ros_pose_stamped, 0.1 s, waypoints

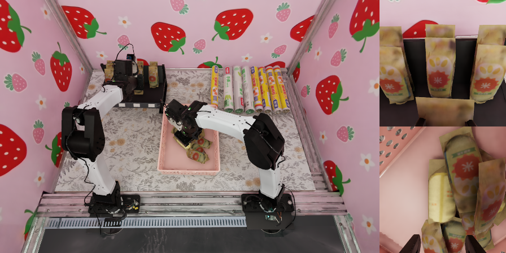R 256 16 83, 15 10 -98, 70 -71 3, 49. L 529 250 162, 78 -3 -62, -5 -100 -2, 32. Camera -167 -3 889, 51 1 -86, -1 -100 -1
right_pose: {position: {x: 0.2556, y: 0.0156, z: 0.0828}, orientation: {x: -0.920, y: -0.380, z: -0.091, w: 0.019}}
right_gripper: {position: 0.0486}
left_pose: {position: {x: 0.5292, y: 0.2498, z: 0.1623}, orientation: {x: 0.900, y: -0.027, z: 0.434, w: 0.001}}
left_gripper: {position: 0.0318}

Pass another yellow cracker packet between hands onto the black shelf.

right_pose: {position: {x: 0.2551, y: 0.0175, z: 0.0782}, orientation: {x: -0.924, y: -0.372, z: -0.089, w: 0.016}}
right_gripper: {position: 0.0475}
left_pose: {position: {x: 0.5391, y: 0.2550, z: 0.1652}, orientation: {x: 0.893, y: -0.021, z: 0.449, w: -0.002}}
left_gripper: {position: 0.0297}
